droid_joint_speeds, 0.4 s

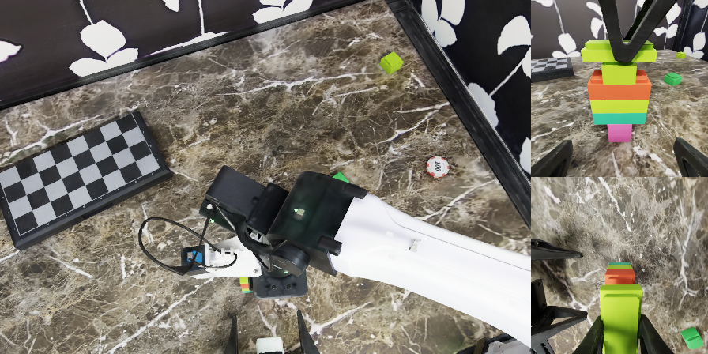R joints 43 98 82 -65 -5 -33, 250 -63 133, 5 17 -98, 96 -27 1, 31. L joints -85 125 35 75 -68 -13, 188 -43 57, 96 -27 -12, -27 -96 0, 92. Camera 132 -15 763, 36 -14 -92, -35 -94 0

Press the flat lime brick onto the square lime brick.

[0.00, -0.02, -0.02, 0.03, -0.02, -0.01, 1.00, 0.00, 0.00, 0.00, 0.00, 0.00, 0.00, 0.00]
